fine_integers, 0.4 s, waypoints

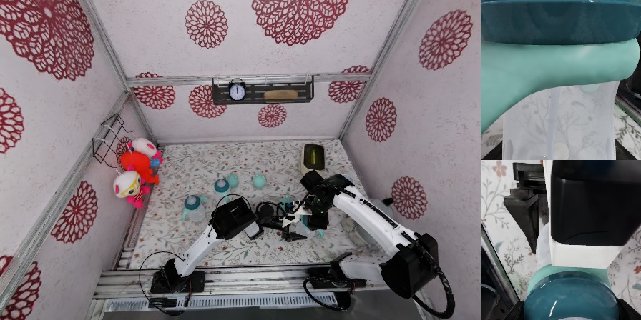R 179 -220 143, 1 0 -100, 99 -17 1, 68. L 181 -212 45, -25 -97 0, -97 25 0, 76. Camera -138 54 895, 64 0 -76, -3 -100 -2
17880,-22010,14338,24007,20197,70,6812,18097,-21247,4511,10208,-13208,10248,7553

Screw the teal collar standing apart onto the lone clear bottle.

17904,-22091,14038,29992,9467,-95,6478,18031,-21231,4523,10179,-13215,10212,6422
